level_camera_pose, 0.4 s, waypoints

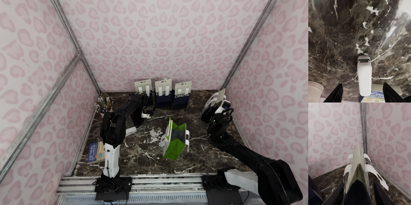R 391 623 473, 47 4 88, 88 9 -47, 44. L -137 791 456, -21 97 -9, 43 1 -90, 60. Camera 877, -1 77 63, 100 1 0
R598656368547504588588509453044 L466698364479597491543501410060

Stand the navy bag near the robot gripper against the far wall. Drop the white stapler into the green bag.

R598655368547503588587510452044 L463699362469594484544499410060
